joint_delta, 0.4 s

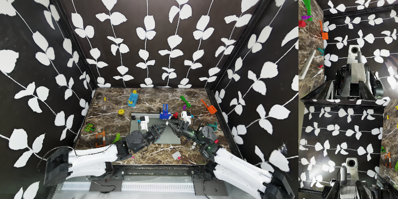R joints 41 48 20 35 -23 90, 198 -52 294, 46 88 13, 10 9 -99, 20. L joints -68 61 31 28 -13 -83, 176 -21 280, 59 -81 -4, -7 -10 99, 37. Camera -124 59 883, 63 0 -77, 1 -100 1

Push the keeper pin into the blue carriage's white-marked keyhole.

R502503495494485501480 L496476491493504499499
